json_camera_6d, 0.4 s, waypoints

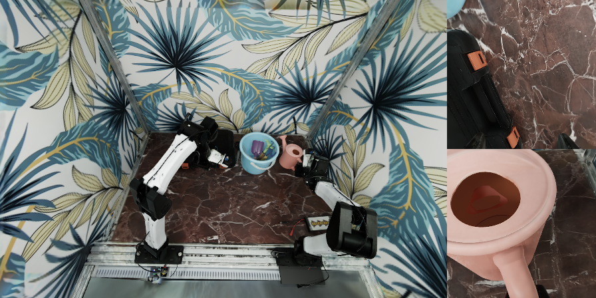R 410 90 911, 4 -23 97, 100 8 -2, 15. L -63 65 762, 17 52 84, -35 83 -44, 58. Camera 886, 3 -62 -78
{"right": {"position": [0.410, 0.090, 0.911], "rotation": [0.075, -0.970, -0.232, 0.996, 0.082, -0.021], "gripper": 0.015}, "left": {"position": [-0.063, 0.065, 0.762], "rotation": [0.922, 0.217, -0.321, -0.348, 0.826, -0.442], "gripper": 0.058}}

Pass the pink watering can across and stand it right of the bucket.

{"right": {"position": [0.415, 0.100, 0.945], "rotation": [0.105, -0.957, -0.270, 0.990, 0.127, -0.064], "gripper": 0.000}, "left": {"position": [-0.063, 0.065, 0.762], "rotation": [0.922, 0.217, -0.321, -0.348, 0.827, -0.442], "gripper": 0.058}}
